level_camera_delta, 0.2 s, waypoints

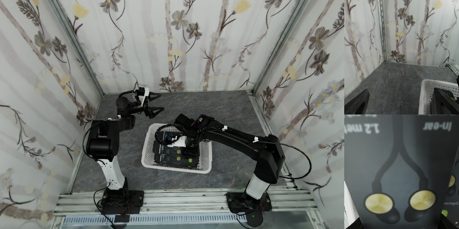R 59 744 350, -17 98 3, 11 -1 99, 71. L -72 619 564, 98 -9 20, 20 -1 -98, 94. Camera 883, -1 79 61, 100 2 0

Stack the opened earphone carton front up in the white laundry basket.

R502501497498500496490 L500501500499500500501
